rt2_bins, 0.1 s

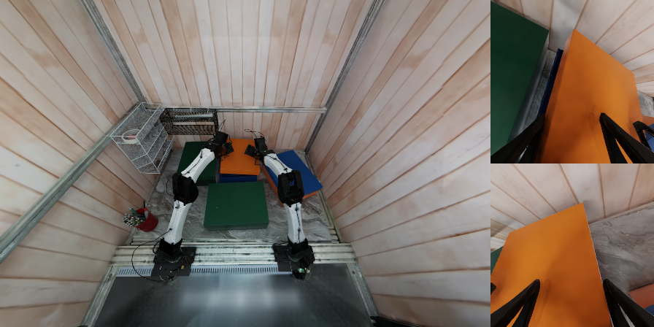R 591 -109 144, 72 27 -64, -9 -88 -47, 91. L 584 75 166, 66 -11 -74, 25 -90 35, 75. Camera -118 -50 874, 64 -1 -77, -1 -100 0

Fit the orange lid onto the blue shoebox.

0 123 131 132 129 127 129 0 121 125 132 125 128 125 46
